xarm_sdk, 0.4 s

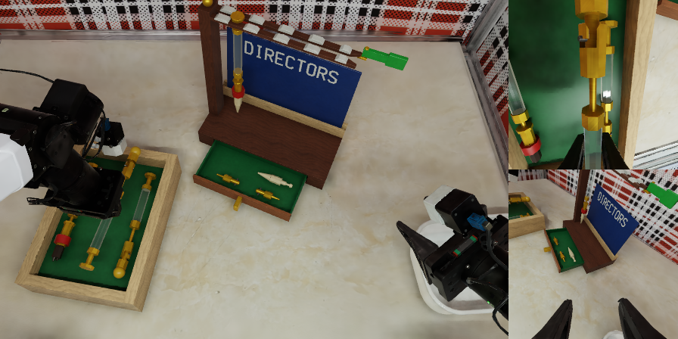R 191 -232 250, 79 44 -42, 57 -78 26, 42. L 267 209 114, 3 -15 -99, -24 -96 14, 13. Camera -6 0 755, 47 -4 -88, -2 -100 3
right.set_servo_cartesian([191.2, -231.9, 250.1, 148.2, -60.2, 64.3])
right.set_gripper_position(416)
left.set_servo_cartesian([266.6, 209.2, 114.2, 171.9, -3.8, -13.3])
left.set_gripper_position(132)

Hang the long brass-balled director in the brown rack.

right.set_servo_cartesian([188.4, -212.4, 254.7, 132.9, -59.7, 88.7])
right.set_gripper_position(413)
left.set_servo_cartesian([261.1, 145.3, 142.8, 160.1, -4.6, -14.0])
left.set_gripper_position(0)
